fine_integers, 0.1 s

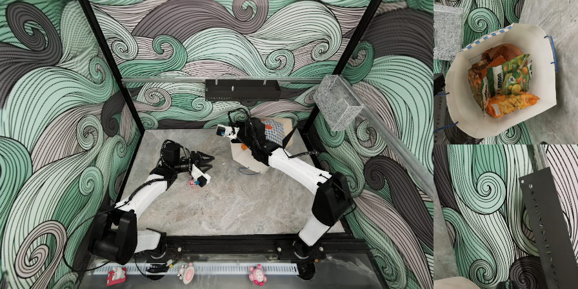R 451 -9 335, 87 46 -21, 35 -25 90, 4. L 300 84 243, 33 -91 -26, -21 20 -96, 45. Camera -153 60 887, 65 0 -76, 0 -100 0
45055,-921,33456,14561,15922,16425,439,30019,8350,24286,-5671,23311,-18212,4475

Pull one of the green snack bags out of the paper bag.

45055,-921,33456,14561,15922,16425,0,28999,7270,22565,-6078,22568,-18270,4360
